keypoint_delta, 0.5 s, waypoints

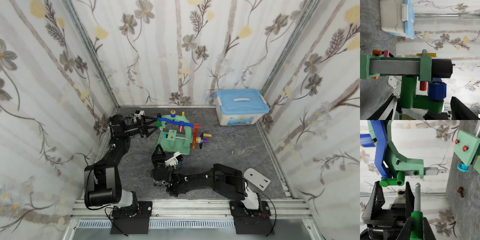R -108 680 368, -12 -2 99, -2 100 2, 14. L -132 617 475, 94 3 34, 3 -100 1, 67. Camera 897, 0 78 63, 100 0 0

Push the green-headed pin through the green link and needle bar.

R482465512498512501501485501 L466532481497592500496458501
